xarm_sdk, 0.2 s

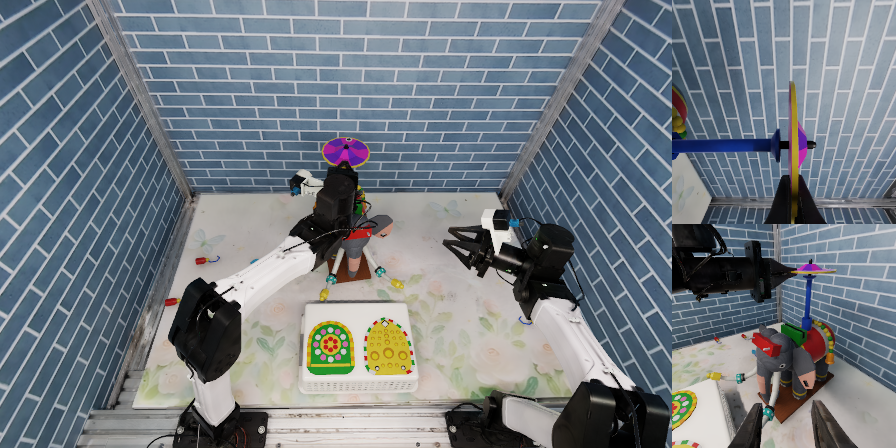R 324 -207 301, 51 86 -5, 86 -51 0, 35. L 484 30 369, 99 -11 0, 0 -1 100, 4. Camera -123 63 882, 64 -2 -77, -1 -100 1
right.set_servo_cartesian([323.7, -207.0, 301.2, -178.9, -87.0, 58.4])
right.set_gripper_position(319)
left.set_servo_cartesian([483.5, 30.1, 368.9, 90.1, -0.7, 83.9])
left.set_gripper_position(36)

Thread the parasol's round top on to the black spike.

right.set_servo_cartesian([323.6, -206.9, 301.4, -180.4, -87.1, 60.1])
right.set_gripper_position(321)
left.set_servo_cartesian([483.3, 29.2, 365.6, 89.2, -0.4, 84.4])
left.set_gripper_position(0)
